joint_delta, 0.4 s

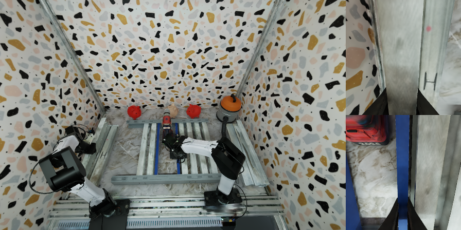R joints 47 99 62 -43 11 50, 250 -83 51, 26 -2 -97, -6 -100 0, 16. L joints 30 98 67 -43 5 35, 322 472 75, 27 5 -96, -10 -99 -8, 34. Camera -144 -22 891, 67 -5 -74, -9 -100 -1

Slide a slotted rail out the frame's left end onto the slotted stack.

R498497492507492494484 L500517493506512506466
